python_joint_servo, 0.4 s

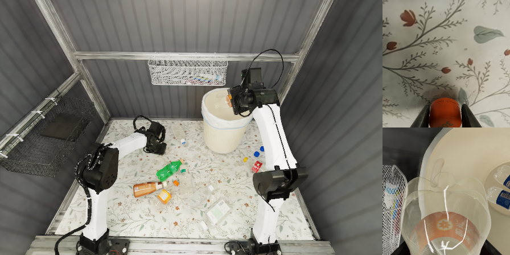R joints 7 116 139 -62 0 75, 523 -239 362, 78 10 -62, -56 -33 -76, 59. L joints -20 126 93 -37 0 -5, 467 139 23, 32 -12 -94, -26 -97 3, 29. Camera -62 -59 809, 68 2 -74, 2 -100 -1
right.servo_j([0.116, 2.019, 2.429, -1.073, -0.005, 1.310])
right.gripper.move(0.059)
left.servo_j([-0.343, 2.193, 1.618, -0.644, 0.001, -0.092])
left.gripper.move(0.029)

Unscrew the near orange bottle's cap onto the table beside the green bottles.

right.servo_j([0.116, 2.011, 2.418, -1.061, -0.005, 1.311])
right.gripper.move(0.019)
left.servo_j([-0.342, 2.188, 1.610, -0.653, 0.003, -0.090])
left.gripper.move(0.000)
